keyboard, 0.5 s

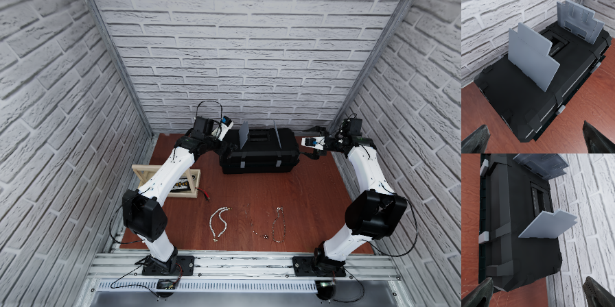R 339 609 561, -65 51 57, 8 -70 71, 92. L -9 606 552, 55 59 59, 74 0 -68, 92. Camera 891, 1 78 63, 100 -1 0

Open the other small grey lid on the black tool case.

esc
